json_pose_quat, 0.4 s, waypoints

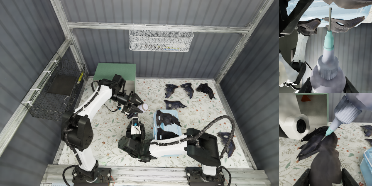R 243 73 145, 97 4 -24, 4 -100 -1, 46. L 276 39 263, -28 -89 -35, 96 -28 -5, 43. Camera -114 58 877, 62 -1 -78, -1 -100 1
{"right": {"position": [0.243, 0.073, 0.145], "rotation": [0.015, -0.787, -0.015, -0.617], "gripper": 0.046}, "left": {"position": [0.276, 0.039, 0.263], "rotation": [0.325, 0.650, 0.504, -0.466], "gripper": 0.043}}

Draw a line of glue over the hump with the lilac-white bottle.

{"right": {"gripper": 0.035}, "left": {"position": [0.302, 0.046, 0.255], "rotation": [0.327, 0.655, 0.502, -0.461], "gripper": 0.038}}
